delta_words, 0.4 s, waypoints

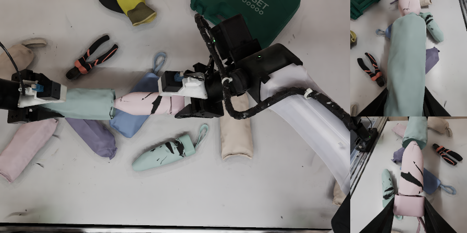R 8 614 162, -71 69 -13, -10 9 99, 52. L -255 621 162, 62 78 4, 0 5 -100, 49. Camera 737, 0 98 21, 100 0 0

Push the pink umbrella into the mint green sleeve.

R left 13 down 3 away 3 cw 1 tipright 1 close 41 L right 0 tipaway 0 close 40
